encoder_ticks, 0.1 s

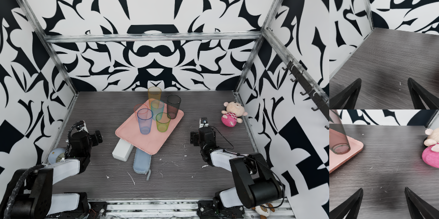R joints 14 83 26 20 14 6, 360 -260 65, 81 -5 -59, -1 -100 6, 78. L joints -1 76 19 31 -16 -6, 351 350 92, 86 28 -43, 29 -96 -3, 90. Camera -124 -57 883, 62 0 -78, -1 -100 0
2207,2988,2339,2273,2203,2112,78,2039,2914,2259,2406,1867,1976,90

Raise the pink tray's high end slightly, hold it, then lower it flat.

2290,2956,2505,1887,2207,2339,68,2001,2730,2300,2058,1926,2013,90
